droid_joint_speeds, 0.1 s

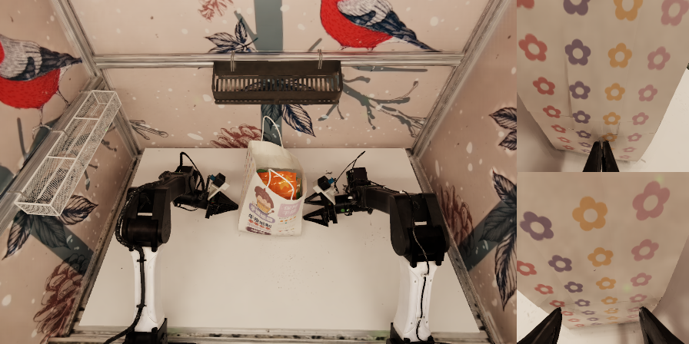R joints 5 125 79 -22 -70 -55, 417 -109 72, 3 94 -33, 97 -11 -21, 72. L joints -1 136 97 -51 73 78, 433 134 63, -3 -95 -32, -97 -4 22, 3. Camera -120 22 909, 64 3 -77, 2 -100 -2

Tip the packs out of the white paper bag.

[0.00, 0.00, 0.00, 0.00, 0.00, 0.01, 0.22, 0.00, 0.01, 0.01, 0.01, 0.00, 0.00, 0.96]
